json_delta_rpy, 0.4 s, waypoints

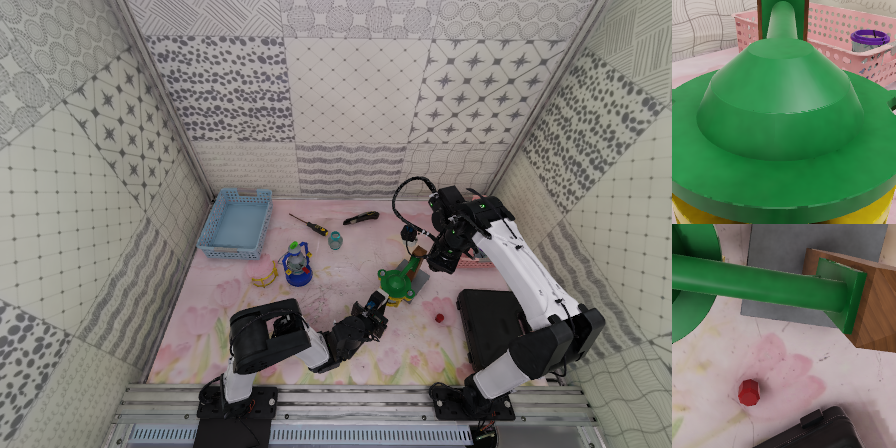R 285 -208 235, 13 3 -99, 85 -52 9, 22. L 235 -86 119, 75 -65 -10, -66 -75 -1, 4. Camera -112 59 886, 63 0 -77, 1 -100 1

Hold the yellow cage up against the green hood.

{"right": {"position": {"x": 4.3, "y": 54.7, "z": 9.5}, "rotation": {"roll": -1.3, "pitch": -2.8, "yaw": 22.0}, "grip": 0.17}, "left": {"position": {"x": 0.1, "y": 0.2, "z": 1.6}, "rotation": {"roll": -0.2, "pitch": 0.0, "yaw": 0.0}, "grip": 0.00}}
